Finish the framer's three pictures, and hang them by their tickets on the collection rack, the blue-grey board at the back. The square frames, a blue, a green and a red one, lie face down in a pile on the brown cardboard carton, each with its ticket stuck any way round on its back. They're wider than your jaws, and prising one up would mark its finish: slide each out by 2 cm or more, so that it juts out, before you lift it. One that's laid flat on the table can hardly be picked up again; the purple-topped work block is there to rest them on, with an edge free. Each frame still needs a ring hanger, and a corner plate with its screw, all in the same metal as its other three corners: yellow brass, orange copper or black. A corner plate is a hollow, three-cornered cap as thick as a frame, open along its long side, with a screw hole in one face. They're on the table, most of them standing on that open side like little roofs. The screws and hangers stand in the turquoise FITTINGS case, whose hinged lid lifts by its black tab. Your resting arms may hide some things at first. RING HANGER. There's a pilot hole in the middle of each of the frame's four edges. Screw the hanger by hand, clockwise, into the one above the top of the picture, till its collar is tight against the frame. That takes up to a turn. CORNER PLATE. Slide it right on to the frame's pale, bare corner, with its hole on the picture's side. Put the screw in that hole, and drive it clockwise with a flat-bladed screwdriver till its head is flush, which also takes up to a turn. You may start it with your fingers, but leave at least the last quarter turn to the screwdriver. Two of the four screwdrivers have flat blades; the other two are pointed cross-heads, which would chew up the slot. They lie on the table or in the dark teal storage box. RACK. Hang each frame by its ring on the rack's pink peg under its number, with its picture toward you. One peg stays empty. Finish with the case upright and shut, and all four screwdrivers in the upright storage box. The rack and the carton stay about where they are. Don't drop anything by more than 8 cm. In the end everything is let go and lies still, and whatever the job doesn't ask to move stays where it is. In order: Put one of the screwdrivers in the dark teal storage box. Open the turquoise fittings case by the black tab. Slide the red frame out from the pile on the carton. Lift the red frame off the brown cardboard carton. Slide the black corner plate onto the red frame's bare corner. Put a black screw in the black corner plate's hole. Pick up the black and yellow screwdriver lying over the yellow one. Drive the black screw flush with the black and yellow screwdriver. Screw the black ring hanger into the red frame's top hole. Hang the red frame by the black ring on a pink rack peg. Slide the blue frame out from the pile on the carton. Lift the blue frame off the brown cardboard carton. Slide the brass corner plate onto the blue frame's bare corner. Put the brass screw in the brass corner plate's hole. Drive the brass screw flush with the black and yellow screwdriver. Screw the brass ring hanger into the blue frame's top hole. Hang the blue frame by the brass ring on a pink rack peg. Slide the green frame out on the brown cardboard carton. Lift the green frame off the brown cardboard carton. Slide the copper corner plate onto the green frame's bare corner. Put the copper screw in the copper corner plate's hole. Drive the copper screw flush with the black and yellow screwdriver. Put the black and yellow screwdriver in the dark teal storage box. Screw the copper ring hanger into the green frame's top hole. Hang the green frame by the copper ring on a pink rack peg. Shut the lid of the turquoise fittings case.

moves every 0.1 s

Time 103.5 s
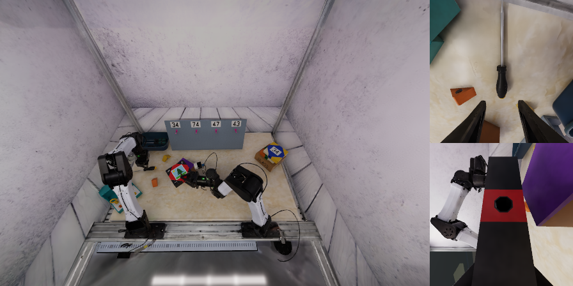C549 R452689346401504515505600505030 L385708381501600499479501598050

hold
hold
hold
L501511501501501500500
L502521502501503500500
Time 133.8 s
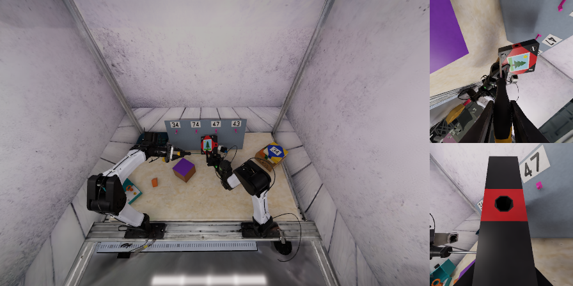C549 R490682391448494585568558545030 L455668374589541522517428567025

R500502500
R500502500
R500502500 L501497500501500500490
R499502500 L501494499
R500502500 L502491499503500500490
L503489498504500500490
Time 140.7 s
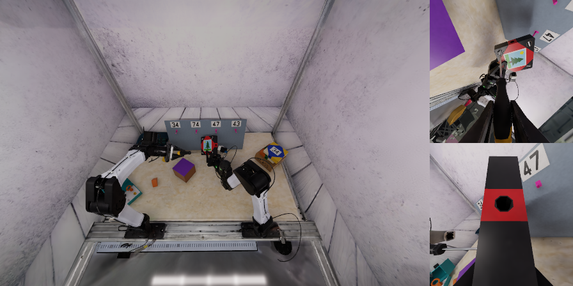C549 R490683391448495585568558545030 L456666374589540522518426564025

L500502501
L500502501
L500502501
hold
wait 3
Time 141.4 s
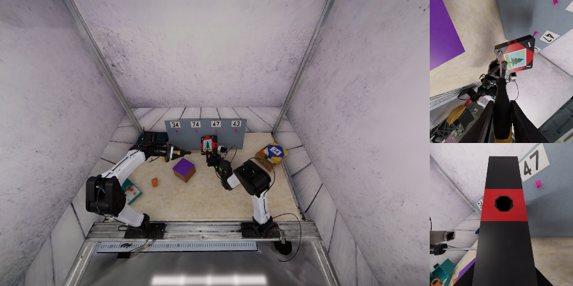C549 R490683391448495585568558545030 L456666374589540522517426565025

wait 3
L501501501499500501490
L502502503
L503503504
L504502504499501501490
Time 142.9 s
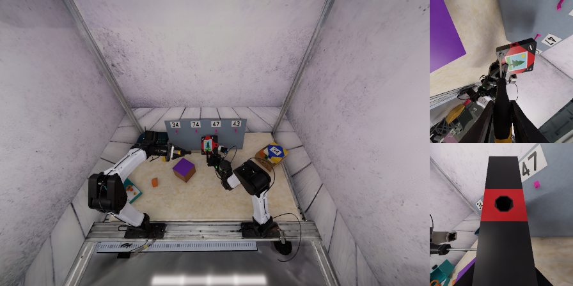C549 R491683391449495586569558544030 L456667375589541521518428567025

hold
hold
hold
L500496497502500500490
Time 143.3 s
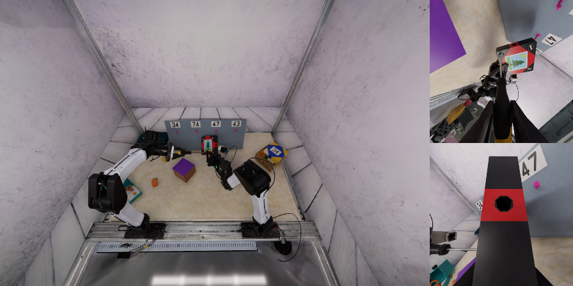C549 R491683391449495586569558544030 L456667375588542521518428567025

L500493494
L499493494
L499493495
L500493495
L500493495
L500493495
L499493495
L500494495
L500495496
L500498497
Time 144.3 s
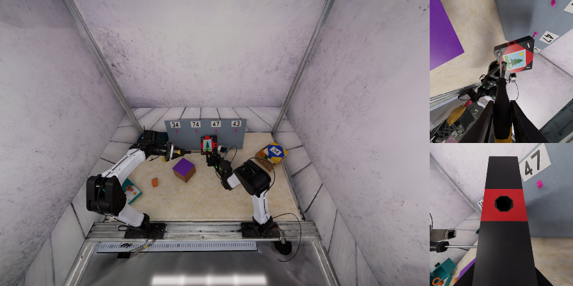C549 R490683391447495585568558546030 L456665375588541522518426565025

R502501501 L500501498
R502501501 L500503499
R502501501 L500503498
L500502499
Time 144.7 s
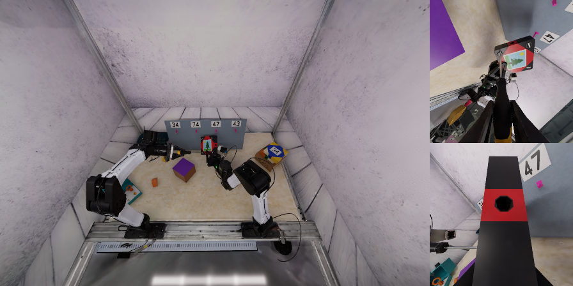C549 R490683391447495585568558546030 L456666374588542522518426565025

hold
hold
hold
hold
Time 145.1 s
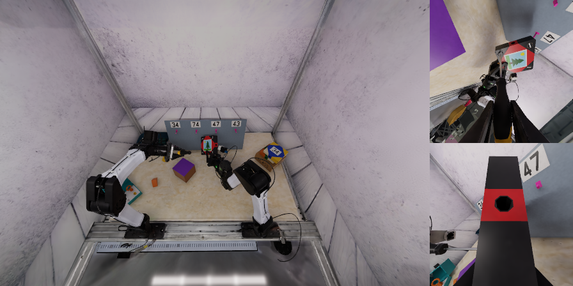C549 R490683391448495585568558545030 L456666374588542522518426565025

hold
hold
L502501501
L503502502
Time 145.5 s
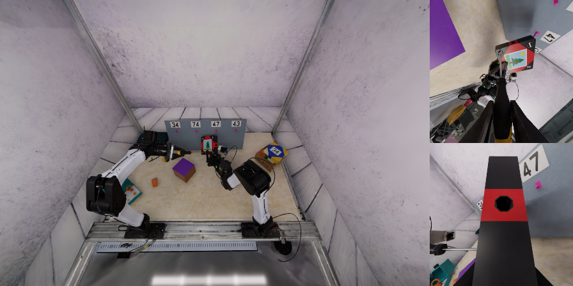C549 R490683391448495585568558545030 L456666374588541522518427565025

L503503503
L504504504
L504504503
L503504503
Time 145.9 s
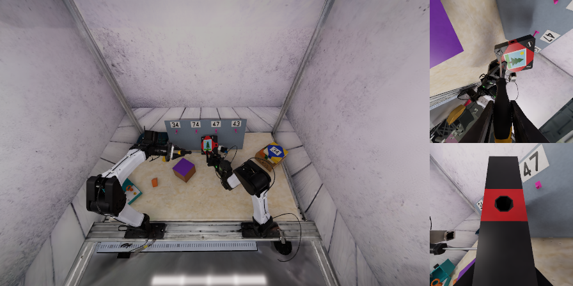C549 R490683391448495585568558545030 L457665374589541522518426565025

L502505503
L501505503
L501505503
L501505503
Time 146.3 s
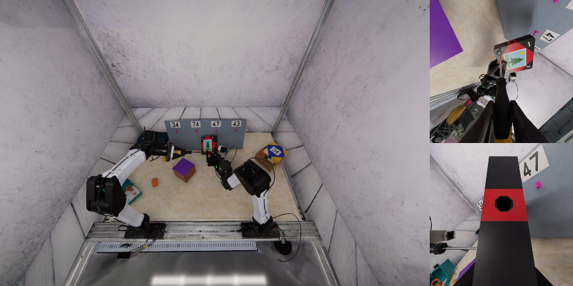C549 R490683391448495585568558545030 L457665374589541522518426565025

L501505502
L500504502
L500503501
hold
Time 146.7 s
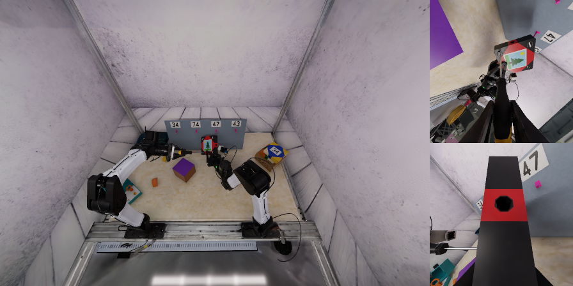C549 R490683391448495585568558545030 L457666375589541522518426565025

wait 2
L499504501510509507490
L499506502520518514490
L499508502527523518490
R498497499 L497509500530525520490
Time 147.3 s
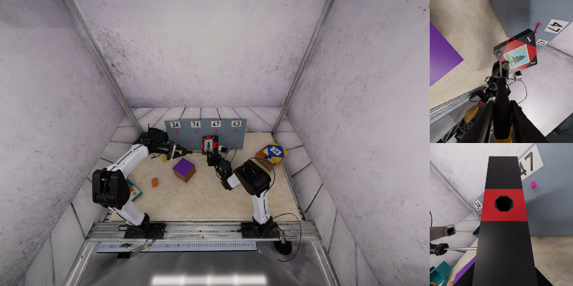C549 R491684392451497587570558542030 L458667376588546515533420550025

R496496498501497500490 L496508497523518516490
R496496497502497501490 L496506497515511511490
R496496497502497501490 L496506497491492497490
R497495498502497501490 L496504499471476484490
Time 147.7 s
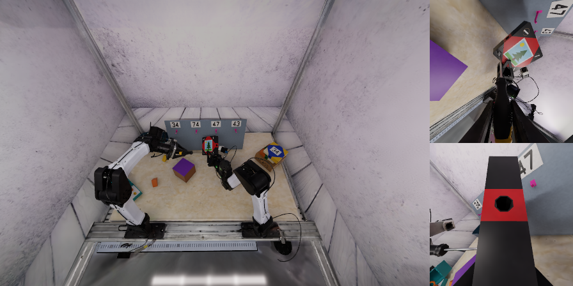C549 R491685391450498587570558542030 L458669376587548513540417540025

R497494498502498501490 L496503499472476485490
R496489499503498502490 L497497501480483490490
R500488502504501503490 L499492504507504506490
R501488502504501503490 L498494503529522519490
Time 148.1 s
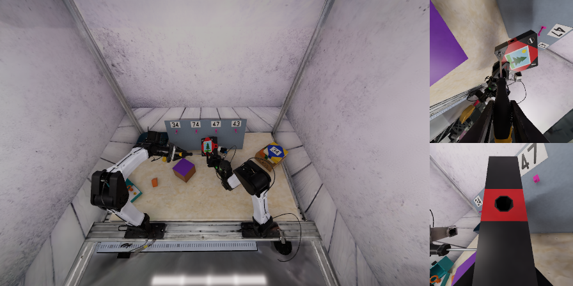C549 R491685391448498585569557544030 L457669375588544516529422555025

R501489502503501503490 L498495503529522519490
R499496501 L497502500521516515490
R496501499 L494507498495494499490
R496502499 L495507499472476485490
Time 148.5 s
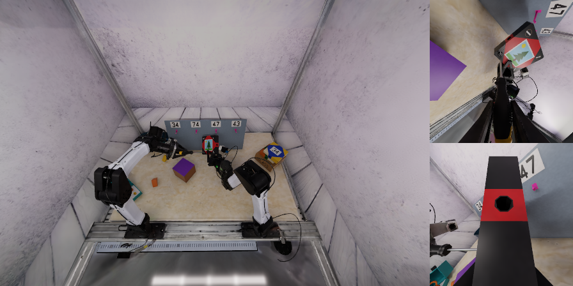C549 R492683391450496586569557544030 L458669376587548513539417539025

R496501499 L495505499472477485490
R497497499 L497499501480483491490
R500493501 L498496504497498502490
R501493501 L499497503511508510490
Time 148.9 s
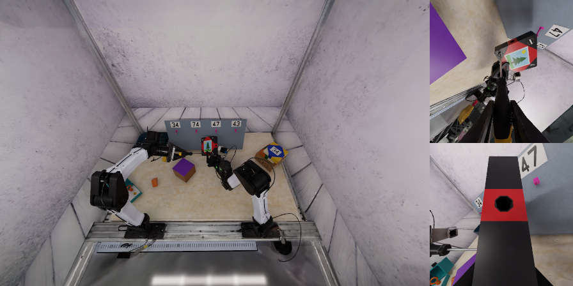C549 R490684391448497586569557544030 L457669375589542517526422557025

R501494501 L498498502513509510490
R501497500 L498502500510507508490
R499502499 L498506499505503506490
R500503499 L498506500502501505490
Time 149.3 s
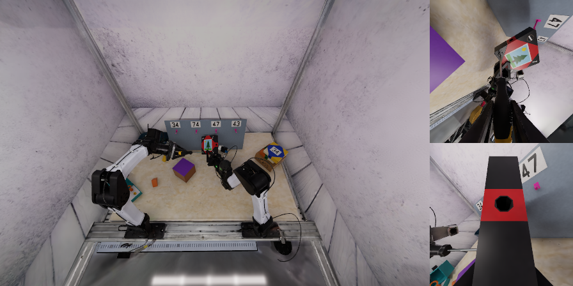C549 R491682391449495586569558544030 L457668376588544516532418548025

R500503499 L499505501501500505490
R500503499 L499505501500500504490
R500502499 L499505501500500504490
R500503499 L498505501499500503490
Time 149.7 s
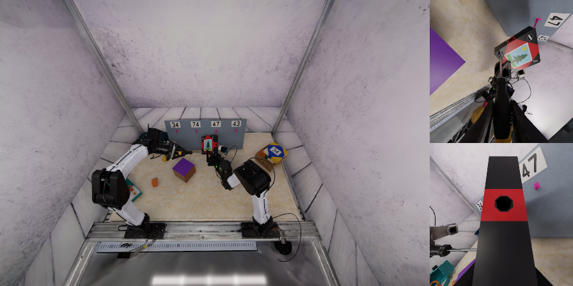C549 R491682391449495586569558544030 L457668376588546515534418546025

R500503499 L499505500
R500502499 L499504500
L499504500
L499503500
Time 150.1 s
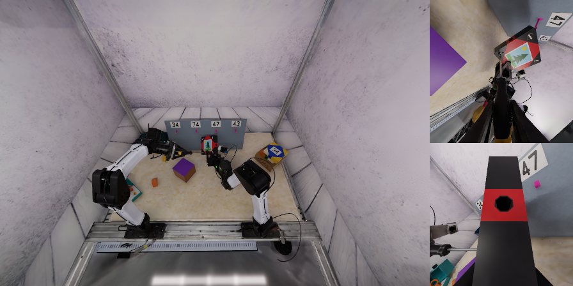C549 R490683391449496586569558544030 L457668376587547515535419546025

L499503500
L499502500
L499502500
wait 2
R501498500
R501498501
R501498501 L501501502508506505490
R501498500 L502501503516513510490
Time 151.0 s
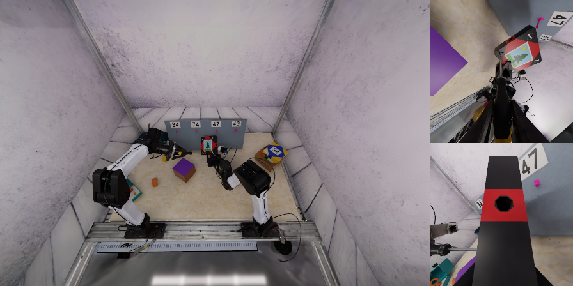C549 R491684391448496586569558544030 L457668376587548514538419544025

R501498500 L504501503523518515490
R499498500 L504501503527522517490
R497498499 L501501501529523518490
R497497498 L500501501530524518490
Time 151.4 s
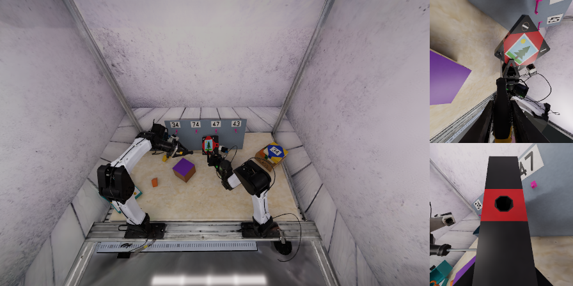C549 R492684392450497586570558543030 L458668377580559509557420516025

R496497498 L499501500531525518490
R496497498 L499501501531526518490
R497497498 L499501501531526518490
R497497498 L499501501530526517490
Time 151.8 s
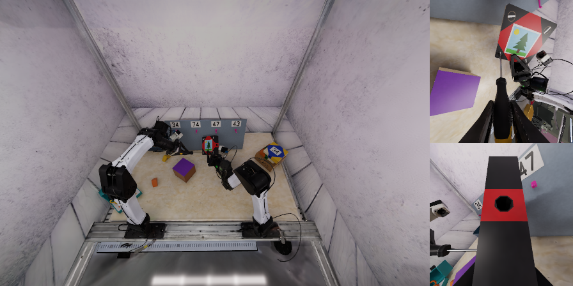C549 R492684392450497586570558543030 L458668377570570509570432479025

R497498499 L499501502530526517490
R497498499 L499500502530526517490
R498497499 L500500502522519512490
R498497499 L500499501514512507490
